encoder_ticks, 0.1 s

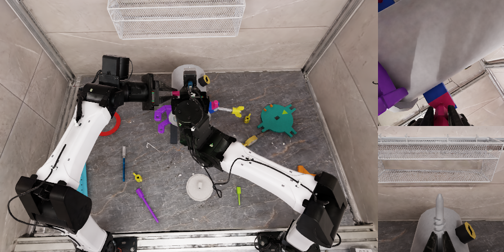R joints 51 105 86 14 51 4, 430 14 334, 100 -1 -7, -1 -100 0, 8. L joints -13 105 101 -40 52 -107, 424 65 294, 24 -87 -43, 86 -2 51, 13. Camera 33 30 838, 45 -2 -89, -4 -100 0
2632,3242,3023,2207,2633,2096,8,1903,3245,3195,1589,2638,829,13

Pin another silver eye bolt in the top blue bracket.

2632,3243,3023,2207,2633,2096,0,1891,3254,3204,1599,2631,814,0
